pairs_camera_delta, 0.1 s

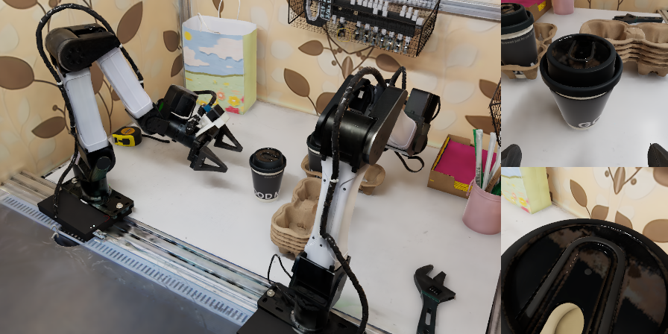R 289 -97 1159, -20 -24 95, 97 -14 17, 76. L -51 -24 1210, 87 48 -7, -35 52 -78, 92. Camera 763, 0 -82 -57

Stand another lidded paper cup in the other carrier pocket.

R: position x=+1 y=+28 z=+26 rotation rx=+1.0 ry=-1.8 rz=-1.0 grip=-1 | L: position x=+0 y=+0 z=+0 rotation rx=+0.1 ry=+0.0 rz=+0.0 grip=+1
